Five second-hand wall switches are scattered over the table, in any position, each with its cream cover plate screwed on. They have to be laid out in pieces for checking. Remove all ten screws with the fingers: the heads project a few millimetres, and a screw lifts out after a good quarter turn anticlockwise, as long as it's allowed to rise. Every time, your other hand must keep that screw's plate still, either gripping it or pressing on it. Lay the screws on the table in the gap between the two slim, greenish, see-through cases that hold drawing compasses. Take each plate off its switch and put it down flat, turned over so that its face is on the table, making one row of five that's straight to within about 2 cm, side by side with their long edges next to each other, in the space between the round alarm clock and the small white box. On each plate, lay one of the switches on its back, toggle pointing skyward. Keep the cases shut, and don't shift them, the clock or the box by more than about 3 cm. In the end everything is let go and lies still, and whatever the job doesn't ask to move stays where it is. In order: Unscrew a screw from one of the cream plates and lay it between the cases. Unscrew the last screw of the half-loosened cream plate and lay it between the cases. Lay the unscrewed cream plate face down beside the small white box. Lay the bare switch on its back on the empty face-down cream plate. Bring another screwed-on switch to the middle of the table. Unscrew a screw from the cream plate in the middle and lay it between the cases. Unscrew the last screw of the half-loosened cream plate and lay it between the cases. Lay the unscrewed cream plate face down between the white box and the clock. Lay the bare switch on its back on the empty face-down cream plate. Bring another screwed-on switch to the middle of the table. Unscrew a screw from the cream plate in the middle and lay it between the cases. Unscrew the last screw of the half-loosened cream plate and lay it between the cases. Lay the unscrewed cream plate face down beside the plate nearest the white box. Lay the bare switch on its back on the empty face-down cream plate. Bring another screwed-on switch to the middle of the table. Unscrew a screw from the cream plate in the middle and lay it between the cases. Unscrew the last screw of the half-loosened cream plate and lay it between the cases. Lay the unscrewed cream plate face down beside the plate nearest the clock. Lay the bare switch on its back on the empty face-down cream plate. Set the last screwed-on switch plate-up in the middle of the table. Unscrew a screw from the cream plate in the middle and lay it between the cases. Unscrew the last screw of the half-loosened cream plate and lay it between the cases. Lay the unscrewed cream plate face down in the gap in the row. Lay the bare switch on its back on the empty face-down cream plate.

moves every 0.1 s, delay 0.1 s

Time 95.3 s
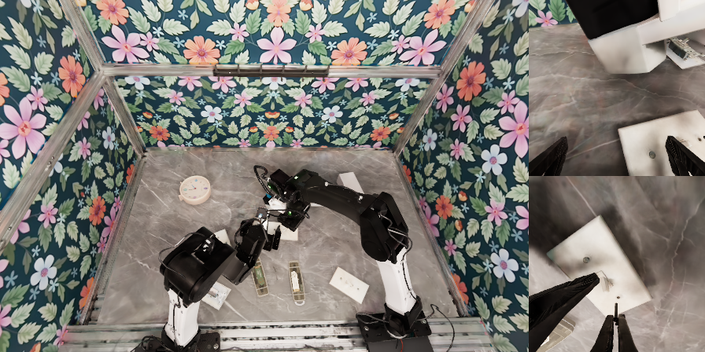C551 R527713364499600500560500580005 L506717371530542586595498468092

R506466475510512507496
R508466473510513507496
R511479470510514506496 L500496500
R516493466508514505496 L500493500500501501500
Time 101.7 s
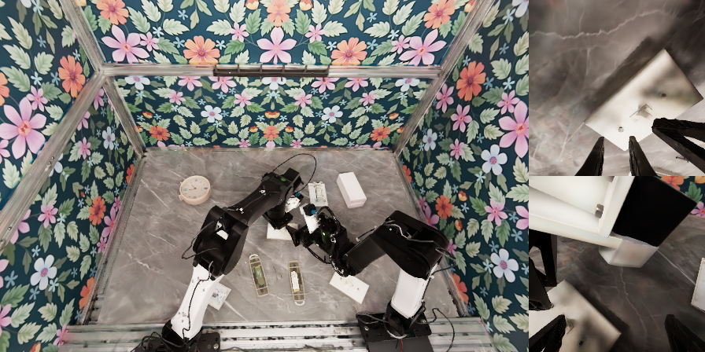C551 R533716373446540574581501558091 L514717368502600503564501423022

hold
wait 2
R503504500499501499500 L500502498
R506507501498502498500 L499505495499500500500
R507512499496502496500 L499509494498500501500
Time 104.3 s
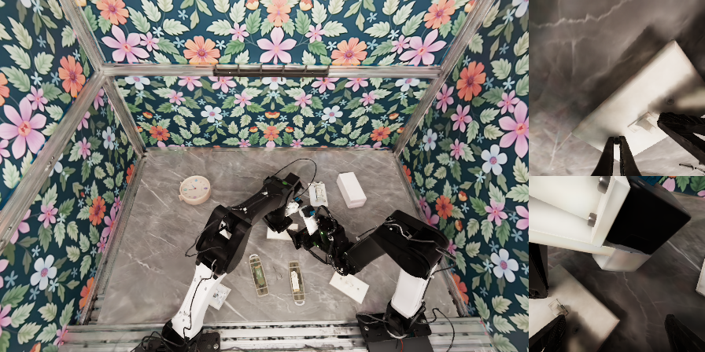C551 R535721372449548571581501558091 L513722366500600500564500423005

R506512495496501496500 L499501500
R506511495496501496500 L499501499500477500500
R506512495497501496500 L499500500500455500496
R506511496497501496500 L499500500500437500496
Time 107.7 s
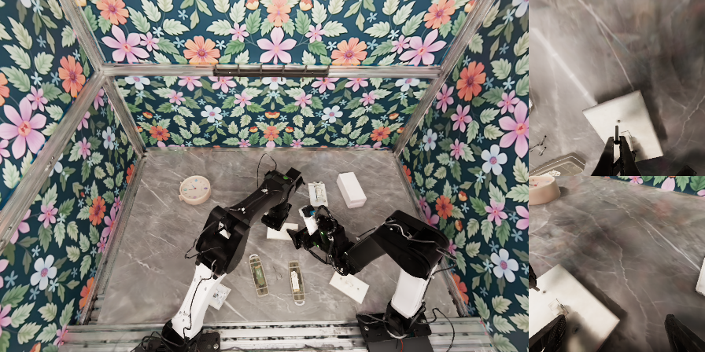C551 R535721372449548571581501558091 L513716366499600499547501588005

R497487505506500504500 L500496501
R497487505506500504500
R496487505505500505500
R496488505505500505500
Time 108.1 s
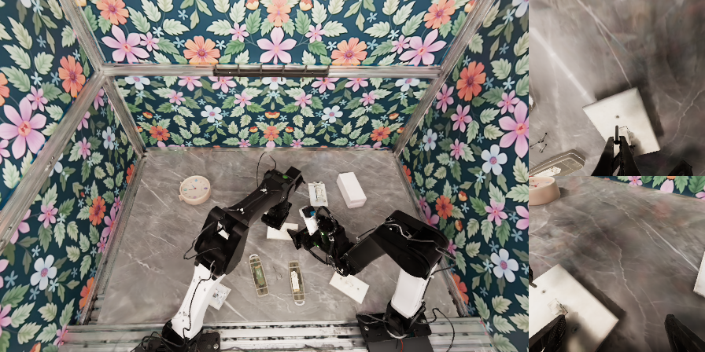C551 R535720372449547572581500558091 L514714366500600500547500588005

R496488505504500504500
R496489504503500504500
R497490503502500503500
R497492502502500503500
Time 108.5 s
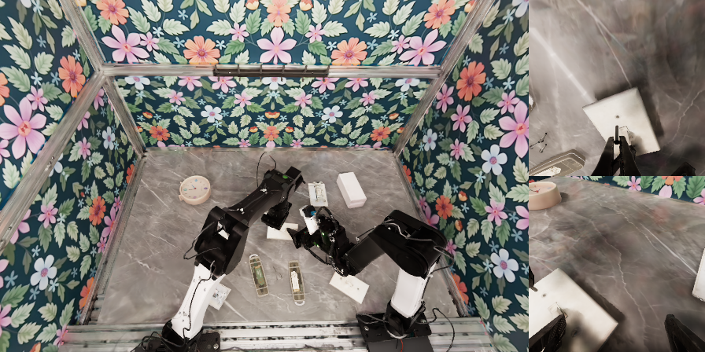C551 R535719373448545573582500558091 L514714366500600500547500588005

R498493502
R498494502
R498496501
R498497500
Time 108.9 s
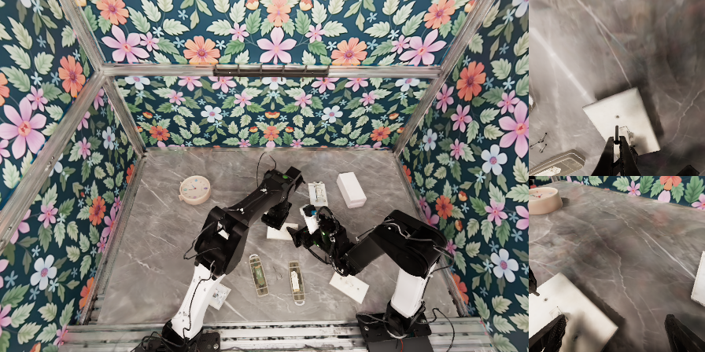C551 R534718373448543574582501558091 L514714366500600500547500588005

R498497500
R499497500
R499497500
R499498500
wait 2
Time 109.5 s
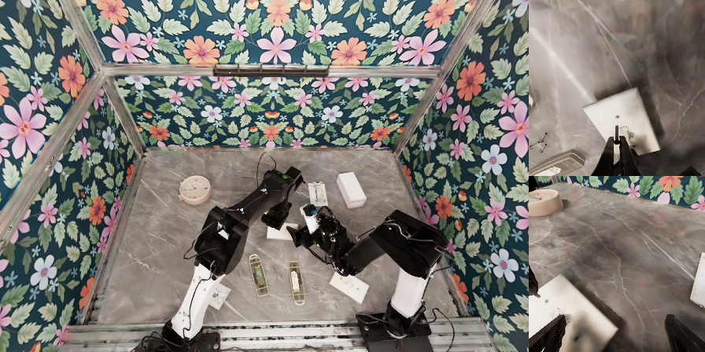C551 R534718373448543574582501558091 L514714366500600500547500588005

hold
R499495500499499499500 L500494495503506503496
R499491500499498498500 L500487491507513505496
R499489499497493495500 L499479480509518507496
R499493498495488491500 L501471473512520507496
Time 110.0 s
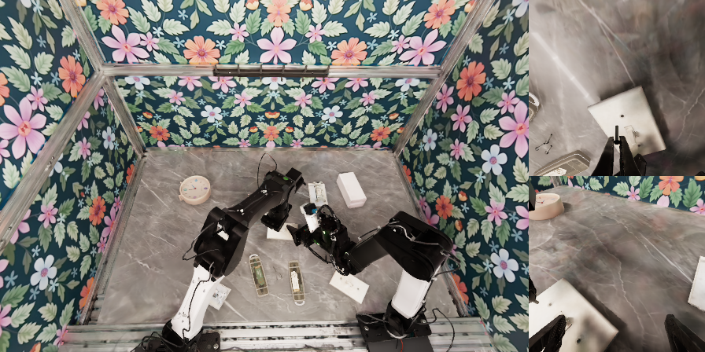C551 R534713374446541574581501558091 L513713362497600502554500584005

R500502496493487489500 L501473478511517506496
R498508492492484486500 L500480477512516506496
R497512487490482484500 L499488474512516507496
R497512487491484485500 L496495475510514508496
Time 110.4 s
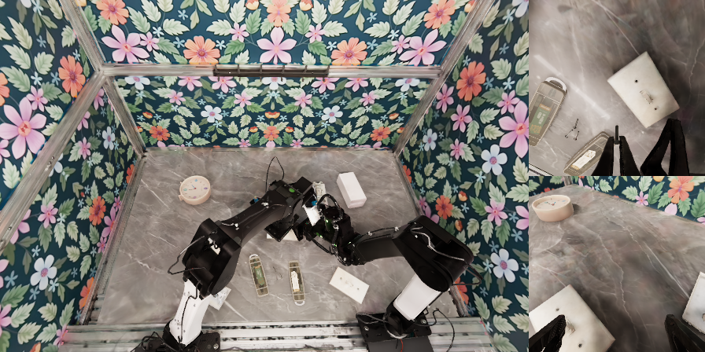C551 R533709375442546567575499566091 L514705353495599511567495574005

R496509486491483486500 L501495474511515507496
R496510485491482485500 L502495474512516506496
R498511486491484486500 L499497476511513506496
R497510485491483486496 L501499474512514506496
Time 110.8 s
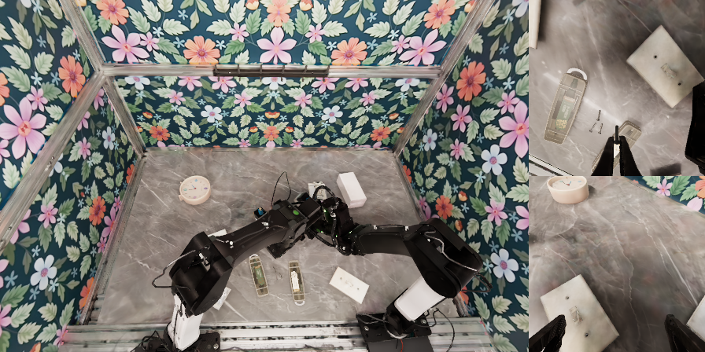C551 R531708374439557555564495577091 L514704339490598520580496560005

R497511483491482486500 L501502474513515506496
R497510484491483487500 L500504477512513506496
R498511484491482487500 L502509477512514506496
R498513483490482486500 L503514479513514505496
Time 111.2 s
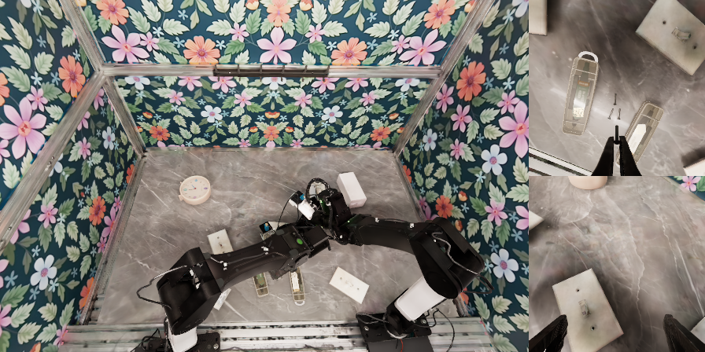C551 R529707372438565543552493585088 L515705328490595529588496547005

R499515483490483487500 L501515483512512505496
R498520482489483486500 L503521487513514505496
R499525480488482485500 L504523494514514504496
R500524480489483486500 L502524497513513504496
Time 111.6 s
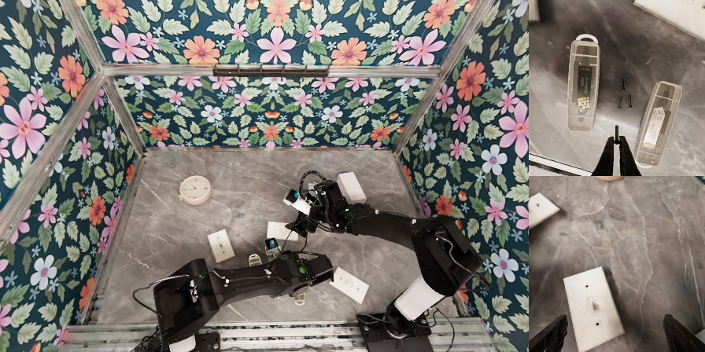C551 R527706371439572532539492592088 L514713319488592538595499533005

R501523481489483486500 L505522501513514503496
R502523481489483487500 L507518507513513502496
R501523482489484488500 L506517508512513503496
R503522482490486490500 L505513508510510502496
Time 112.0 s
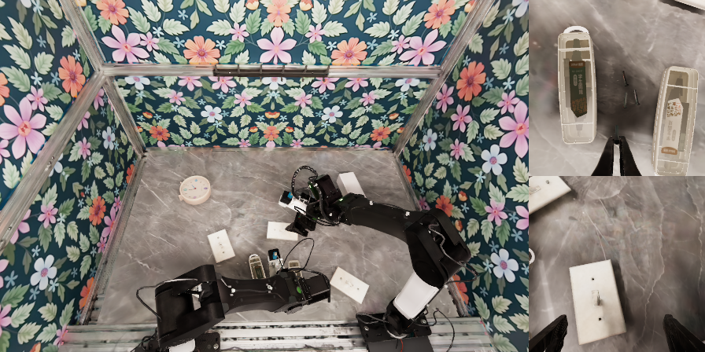C551 R526708371443579523528493596088 L514718317491589545598499521005

R504523482490486490500 L505512508508506502496
R503523483490486490500 L503512507506504502496
R503523485490487490500 L502513506505502503496
R503523485491490492500 L499512505504502503496
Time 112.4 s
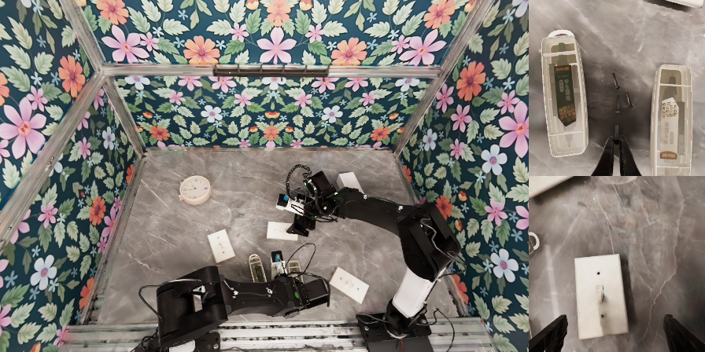C551 R526711370447584513517495598088 L516721318495587550599497515005

R504523484492492494500 L498509504504501503496
R504523484493494496500 L497507504503501503496
R503520486493495497500 L498506504503501503496
R503519486493496497500 L497506504503501504496
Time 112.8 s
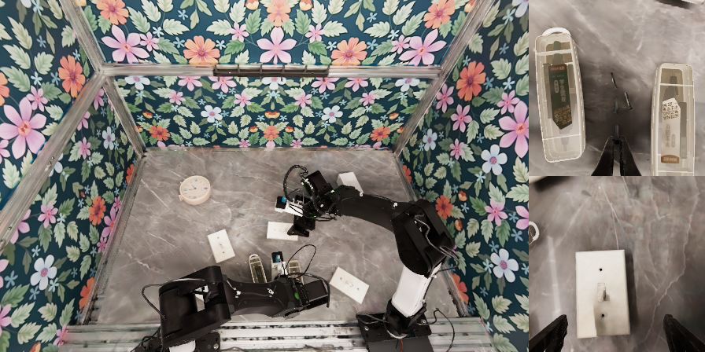C551 R526713369449585511514496599088 L516722318495586550599497515005

R503518486493496497500 L497506504503501504496
R503518487493496497500 L497505503503501503496
R503517486493496497500 L498503502502500502496
R503517486493496497500
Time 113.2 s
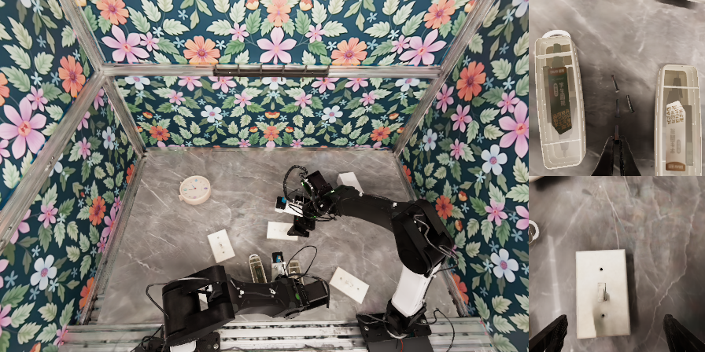C551 R526714369449586510513496599088 L515723319493585552599500514005

R503514488494497497500
R502509490495498498500
R501505493497499499500
R501503495
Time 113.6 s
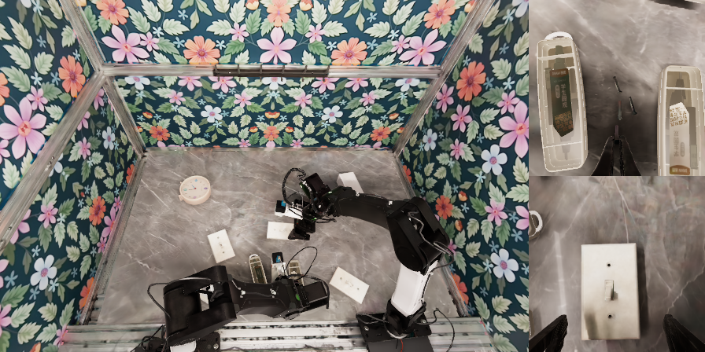C551 R527717367451587504510501599088 L515723319492585552599500514005

R500502497
hold
hold
hold
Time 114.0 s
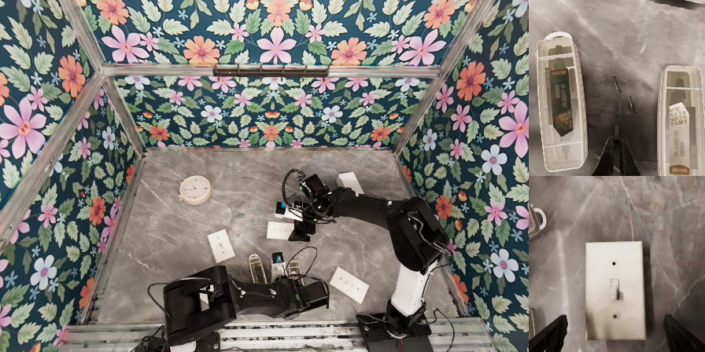C551 R527717366451587503510502599088 L515723319492585552599500514005

hold
R499505502 L501499500500500500514
R497511503500499500500 L501498500500500500505
R497518503 L500497500500500500509
R496522503 L499497499
R496518503 L498498499
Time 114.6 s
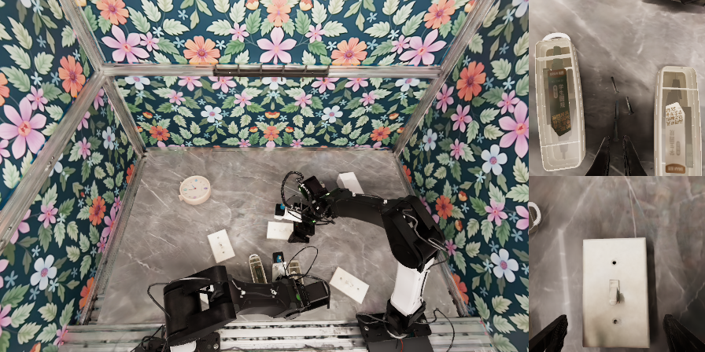C551 R527721365452588501510504599088 L516723319493585553599500514014

R496513503503498502500 L499498499
R497505503504499502500 L499498500
R498500503503499502500 L499498500
R498498504503499502500 L499498500
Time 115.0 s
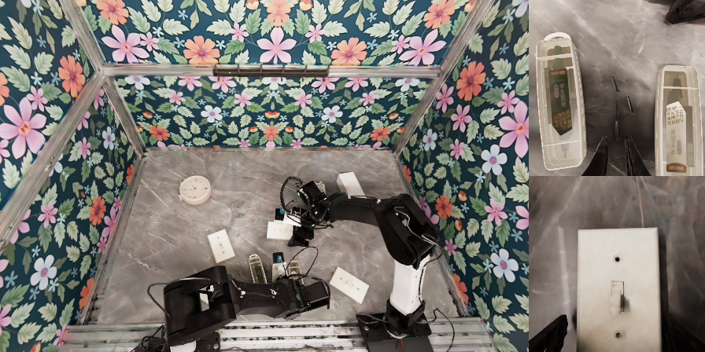C551 R527726365452588501509504600088 L515723319492585553599500514015

R498497505503499502500 L499498500
R498497505503500502500
R498497504
R499497504 L501490501
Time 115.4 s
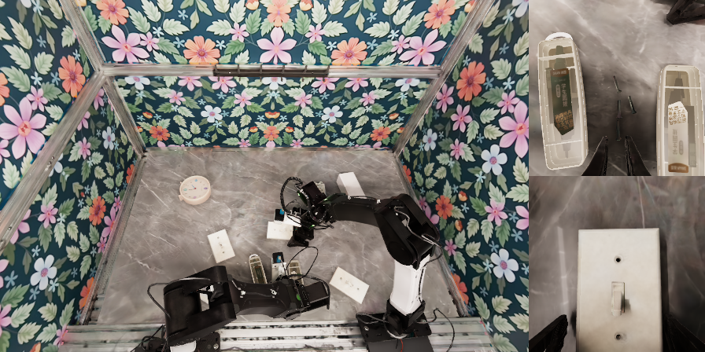C551 R527726365452588501508503600088 L515723319492585552599501514015

R499496504 L501482501501500498500
R499496503501500501486 L499472504504501490500
R500497502501500500486 L497466506508501483500
R500497502501500500460 L493466510510501479500
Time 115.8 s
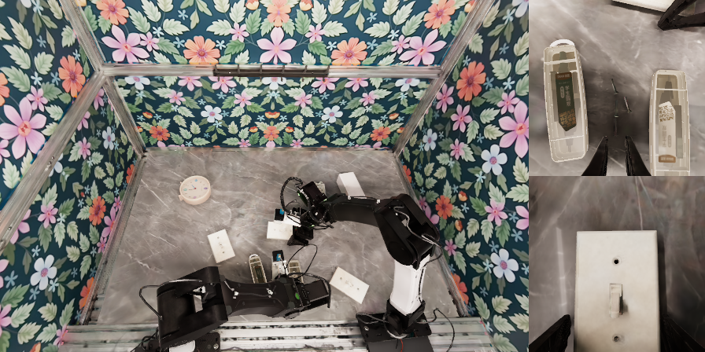C551 R527726365451587502508502600078 L515718319496584554599495514015

R500497502501500500460 L493470514511502478500
R500488502501500500460 L493473519512502478540
R499480502500500500460 L494473521513502477540
R498470502497502503460 L496472522513502476540
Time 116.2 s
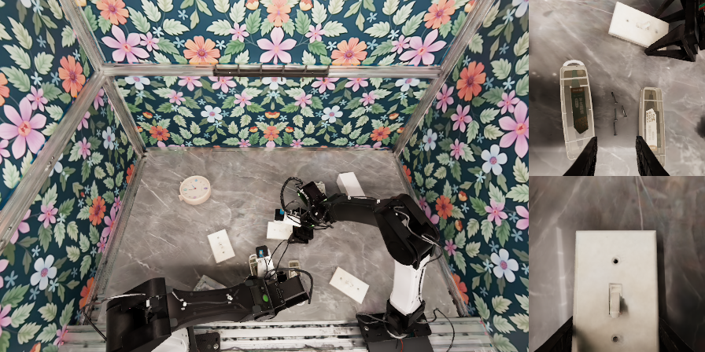C551 R527726365452588501508503600066 L510707322516576563595470512055

R496462503494503507490 L498470523513503475537
R493459499489506512490 L499470522513504474527
R492461495485508515490 L501469520513505474509
R491463489481509516490 L503468519513506474500
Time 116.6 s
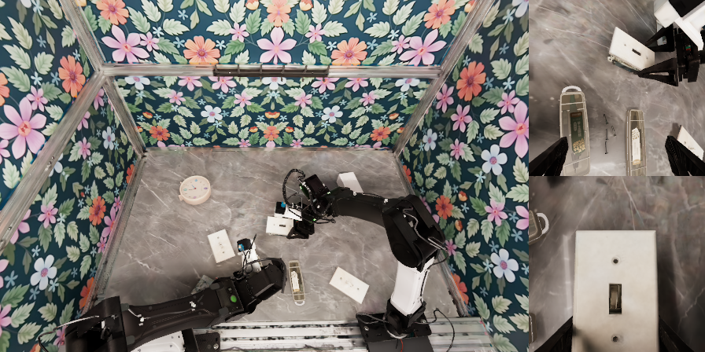C551 R526718366446584499510508599066 L505700328529564571586451509091

R488463487480509518490 L504466519514507473500
R486461487479509519490 L503465518515507473500
R485460487479510520490 L503463517515508472500
R485460486479510520490 L504459517516509472500
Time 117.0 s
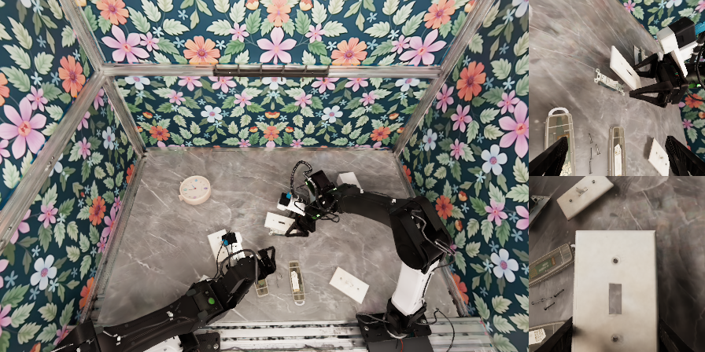C551 R523709362432572489516530594066 L501693335543546578571429503091

R486462485479510519490 L504457517517509472500
R486463486479509519490 L505456516518509472500
R486463487479509520490 L505454514519510471500
R486463488479510520490 L504451515519509470500
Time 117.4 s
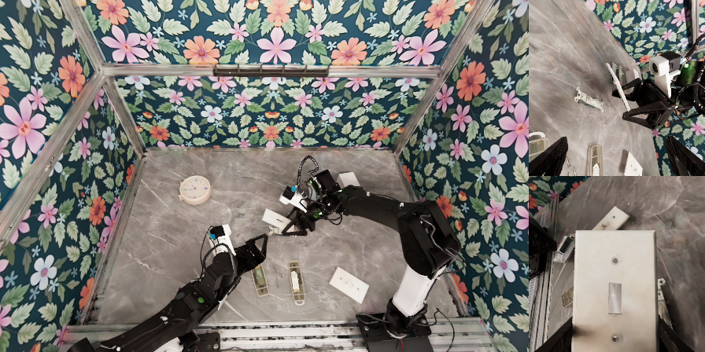C551 R520701358421559484518548586066 L498687341550529582555417496091

R485462489480510521490 L504450515520509470500
R484460491481509521490 L507448515521509470500
R484458493482509521490 L508446515522509469500
R483456493482509521490 L510449511522508473500
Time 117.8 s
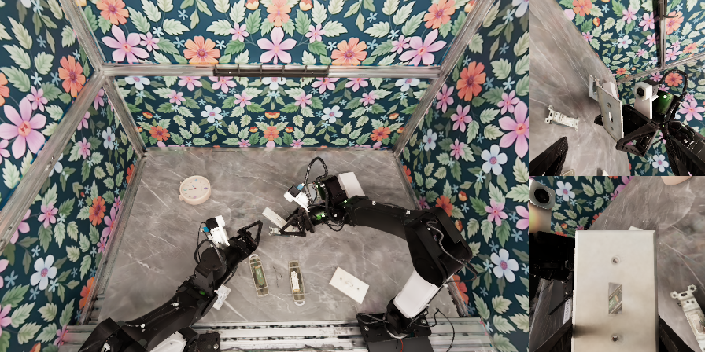C551 R517694354409539484517570569066 L497681350555507583532406487091

R482455491482508522490 L511451506521507476500
R482453491483508522490 L508453499520506482500
R484453493485508522490 L505456496517505487500
R488457497491507518490 L503461493515505491500
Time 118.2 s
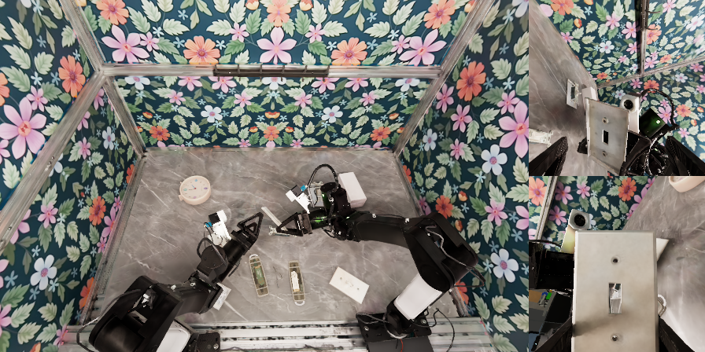C551 R513688350404523485512584553066 L499677353556494582519404480091

R490458499493507516490 L503469494512505494500
R491463501494507515490 L503475494510504495500
R492468500494508513490 L502477494509504496500
R493473500495507512490 L501480495508503496500
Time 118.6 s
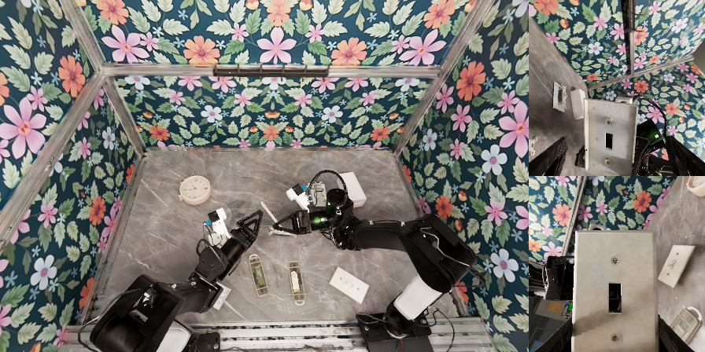C551 R510679347401508488502591542066 L500673353558486580514404474091

R495478502496507509490 L500485496506502497500
R495480503495507510490 L500489498505501498500
R496482503493508511490 L500494499
R495483502492509512490
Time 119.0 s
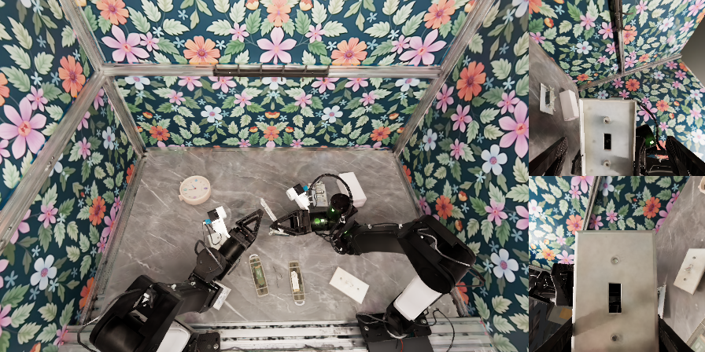C551 R509675346400500491497593537066 L500668352559480578510406468091

R496486504492508511490 L499502501
R497488506495507509490 L499504501
R498489507498506507490 L500504501
R499492506499505505490 L500504501
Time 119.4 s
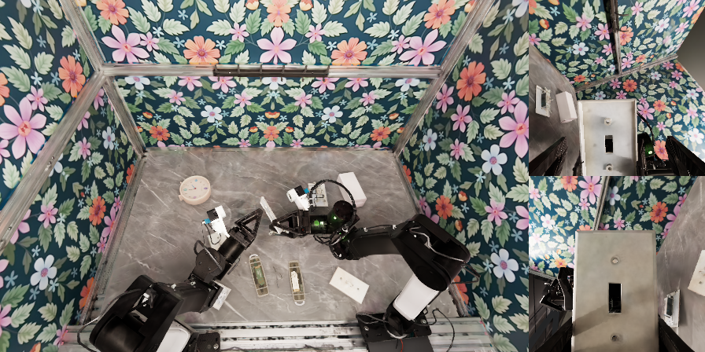C551 R508673346400493495492595531066 L500668352559479578510406467091

R499495505500505503490 L500504501
R498497505500504503490 L500504501
R498497505500504502490 L500504501
R499497504500503502490 L500504500
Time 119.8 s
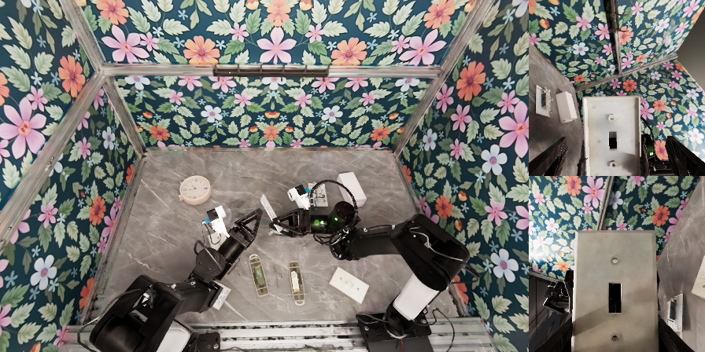C551 R508672346400491497491595531066 L500668352559479578510406467091

R499498503 L500503500
R500499502 L500502500
L500502500
L500502500
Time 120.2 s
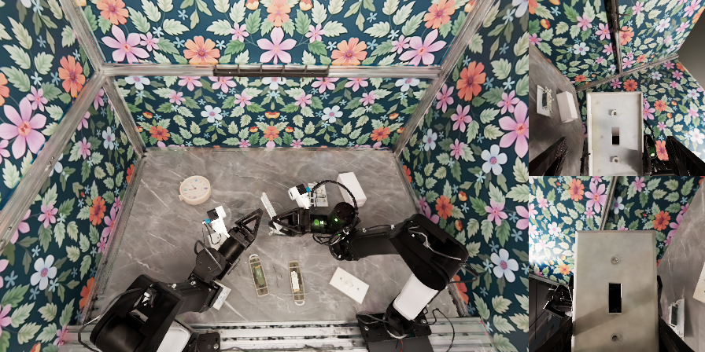C551 R508671347400490499490595531066 L500668352559479578510406467091

L500502500
hold
hold
hold
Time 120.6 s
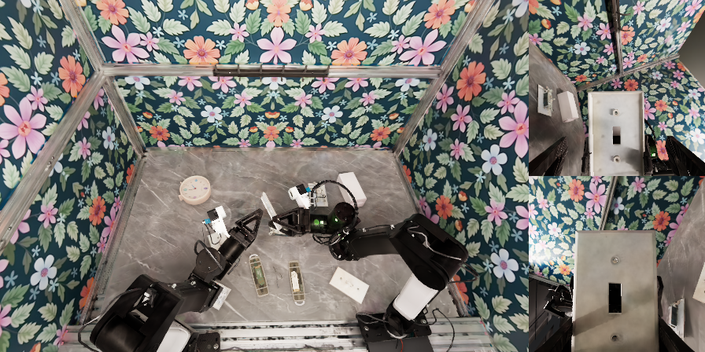C551 R508671347401490499490595531066 L500668352559480578511406468091

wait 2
L503501504
L505502508
L508500511499501500500
L509492513
L509488512
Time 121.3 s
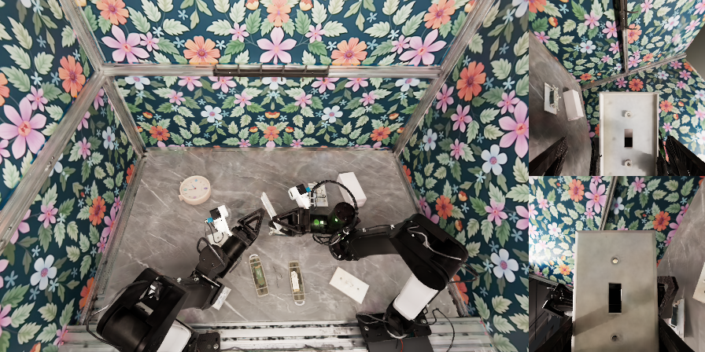C551 R508671347401490499490595531066 L501671354559483579512405470091

L509492512
L508498509
L507498508498501499500
L507497508
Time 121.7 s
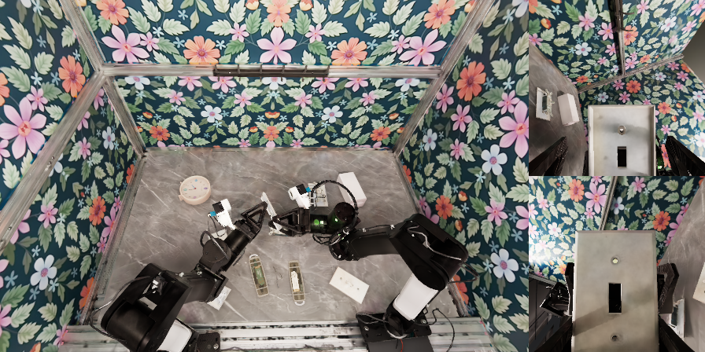C551 R508671347400490499490595531066 L503668358559481579512406469091

L506497508
L505497505
L503496502
L502495500
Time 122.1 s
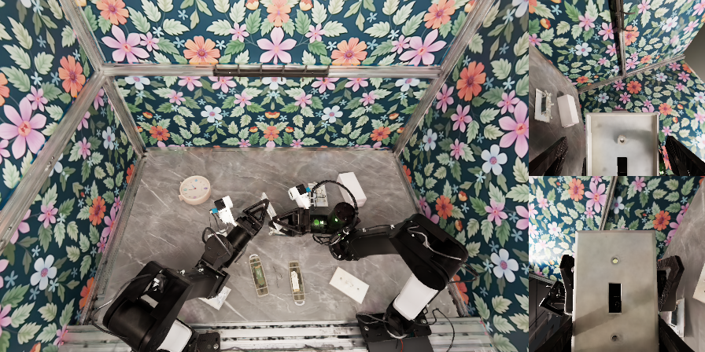C551 R508671347400490499490595531066 L504668360559483579512405470091

L502493500
L502491500
L502490499501501497500
L502489499502501497500
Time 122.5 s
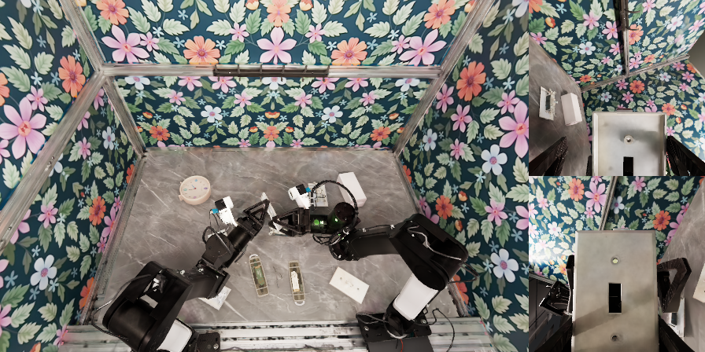C551 R508671347400490499490595531066 L504669360559484579513405471091

L502489499502501497500
L502490499502501498500
L501493499
L501497499500500499482
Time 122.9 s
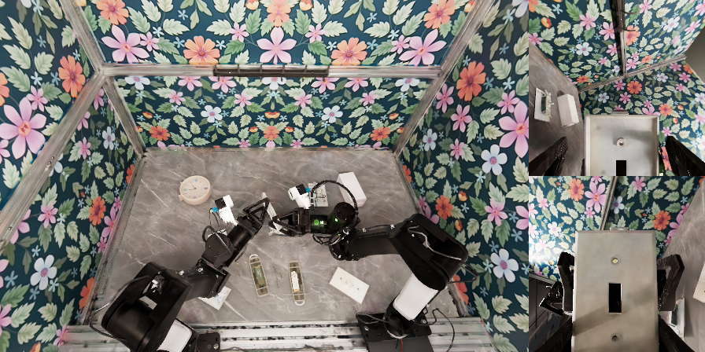C551 R508671347400490499490595531066 L504667360559482579511405470091

L501500499500500500482
L501501500499500500460
L500501501500500500460
L500500500500500500460
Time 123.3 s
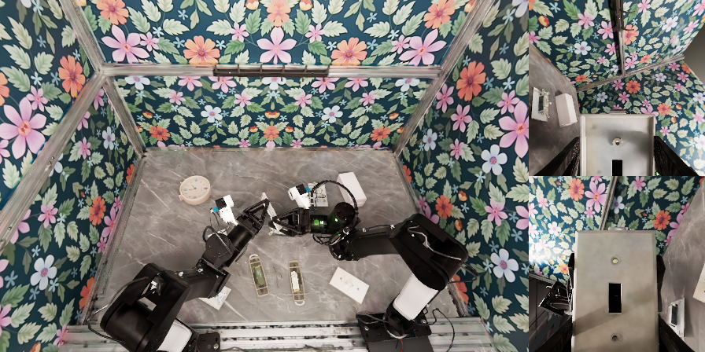C551 R508671347401490499490595531066 L505667360559482578511405470066

L500500500500500500460
L499500501500500500460
hold
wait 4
R500500500500500500514
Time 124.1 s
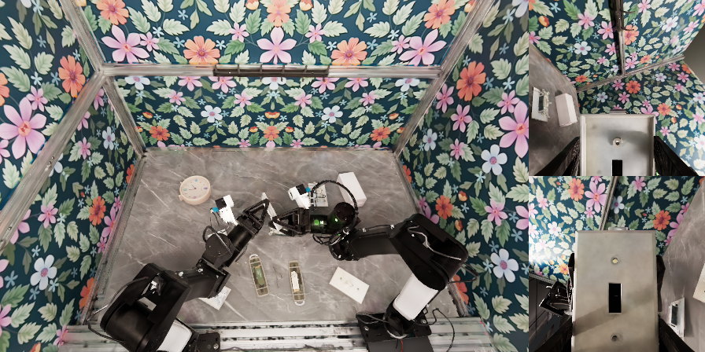C551 R508671347400490499490595531066 L505667360559482578511405470066

R501500500
R502501500500500500520
R503500500500500500509
R511501499500500500505 L495503493
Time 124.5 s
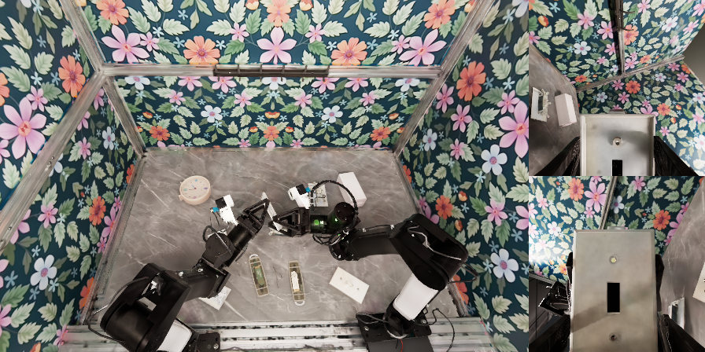C551 R508671347400490499490595531084 L505666360560482578510405470066

R519502499 L490505486499500502490
R528504500504503496500 L481515491496501509490
R532501499509504493500 L474524500493501516490
R533504500514507488500 L474529515492501521490
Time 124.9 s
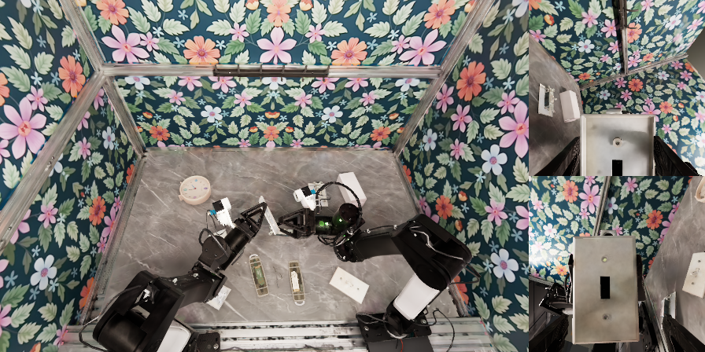C551 R514675348400494501495595530087 L501667358560485579514405472066

R530510501516507485500 L482541522488503525490
R519514499511505487500 L494536516490505520490
R518524501510505485505 L495536518489505520490
R520529503510507483505 L493540521488505522490
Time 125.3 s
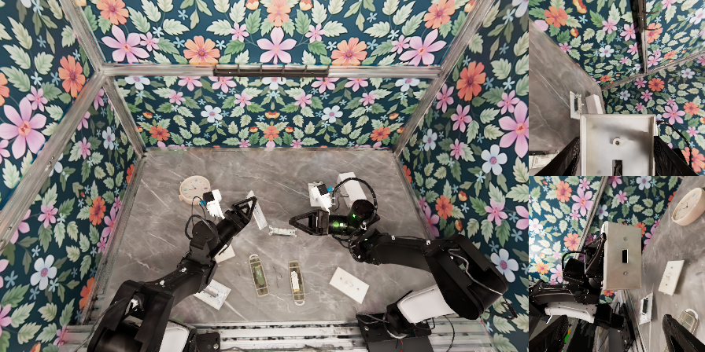C551 R522675349401504509508590543088 L495673365561501579530407478066

R517521502509506487500 L493532518491503518490
R519518504511507486500 L491534520490503520490
R521521506513508484500 L490538521489504522490
R518518505510507487500 L491531518491503518490
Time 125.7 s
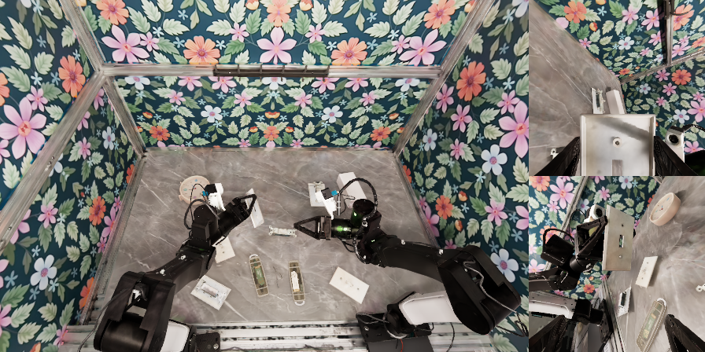C551 R528682350403519517525583551091 L492680373561521576547413486066

R520520505512508486500 L488534520490503519490
R522523506513509484500 L488538520489503521490
R518517505511507488500 L489532517491502517490
R519517507512508487500 L487534518490502519490
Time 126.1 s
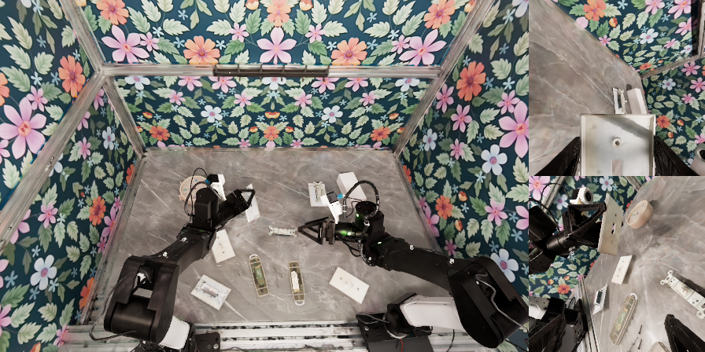C551 R533688351408528526538574555091 L490686380558534574559420490066

R522519508513509485500 L484537519489502522490
R518515506511507488500 L486531517491501518490
R520515507513508487500 L483534518490501520490
R522516509514509485500 L481539519488501522490
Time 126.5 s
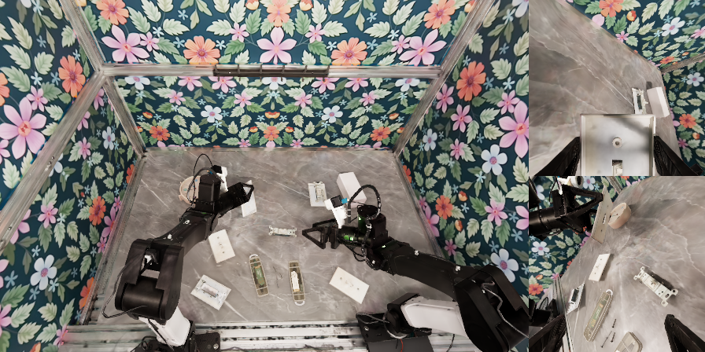C551 R539694353415538536552561559091 L487692388553549569572431494066

R519513507511508488500 L483533517490501519490
R521513509513509487500 L481536518490500521490
R523515510515509485500 L479539517488501523490
R519511508512508488500 L482532515490501519490
